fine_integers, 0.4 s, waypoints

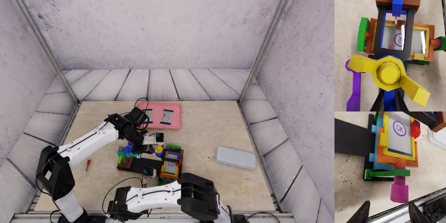R 106 -35 109, 53 -43 -73, -14 -89 43, 51. L 271 12 164, -3 -49 -87, -100 5 0, 12. Camera -133 -67 892, 66 0 -75, 0 -100 0
10623,-3536,10950,25568,-164,7878,5113,27054,1151,16385,18741,-19779,4910,1195

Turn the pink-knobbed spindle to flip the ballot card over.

10594,-4832,11750,24940,128,7732,5214,25832,1227,16446,17603,-20848,4548,964
